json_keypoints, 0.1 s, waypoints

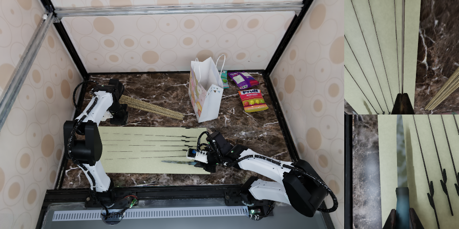R 146 -89 50, 8 60 -79, 99 -13 0, 17. L 333 251 114, 1 -14 -99, 100 -9 2, 1. Camera -172 27 985, 53 -1 -85, -1 -100 0
{"right": {"points": [137.0, -161.3, 145.1, 127.6, -86.6, 49.9, 164.6, -91.3, 49.9]}, "left": {"points": [331.8, 268.0, 233.2, 343.2, 250.5, 114.6, 322.8, 252.3, 114.1]}}

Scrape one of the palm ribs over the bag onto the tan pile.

{"right": {"points": [137.4, -162.0, 144.9, 135.8, -87.4, 50.4, 155.7, -89.8, 50.3]}, "left": {"points": [330.8, 265.4, 235.1, 339.6, 248.2, 116.2, 319.7, 249.9, 116.2]}}
